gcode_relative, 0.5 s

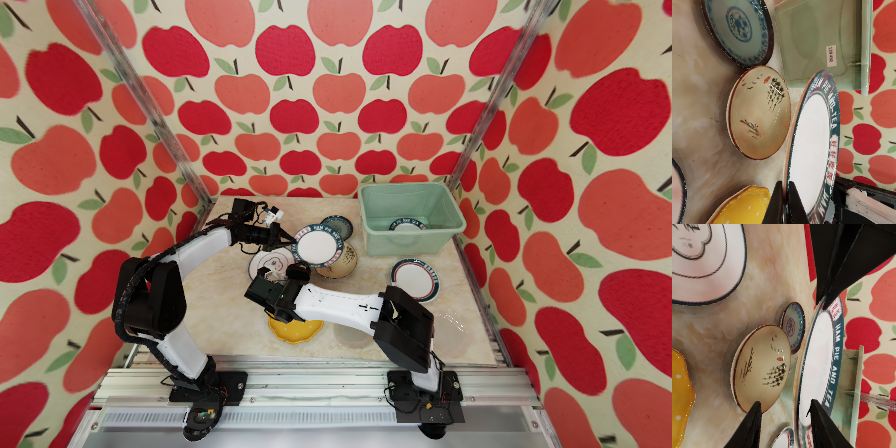R 291 48 152, 86 -12 -50, 47 -22 86, 36. L 394 92 157, 16 -85 -50, -11 -52 85, 5. Camera -53 -54 793, 63 0 -77, 0 -100 0

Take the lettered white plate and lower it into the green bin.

T1 G91 G1 X7.6 Y-3.2 Z-5.0 A0.0 B0.0 C0.0 S31.0
T2 G91 G1 X0.0 Y0.0 Z0.0 A0.0 B0.0 C0.0 S0.0
